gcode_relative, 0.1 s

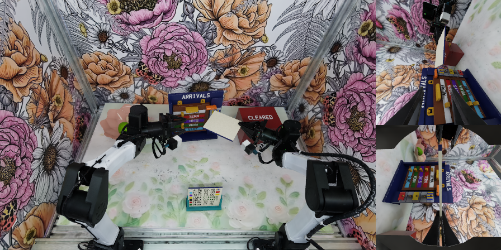R 418 -181 238, 52 85 0, -1 1 100, 3. L 390 64 263, 32 -93 -16, -24 8 -97, 46. Camera -140 58 887, 65 -2 -76, -1 -100 2

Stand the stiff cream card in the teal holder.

T1 G91 G1 X0.5 Y-0.7 Z0.0 A0.0 B0.0 C0.0 S0.0
T2 G91 G1 X-0.3 Y-4.1 Z0.2 A-0.3 B-1.1 C-1.1 S45.6
